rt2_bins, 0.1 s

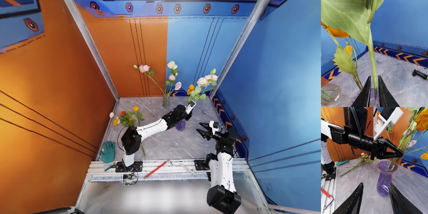R 198 -219 252, 57 82 -1, 82 -57 1, 55. L 328 -179 291, 61 -76 -22, -79 -59 -14, 16. Camera -133 59 878, 64 -1 -77, -2 -100 -1

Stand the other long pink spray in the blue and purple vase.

0 128 128 128 128 128 128 103 128 128 128 128 128 128 133
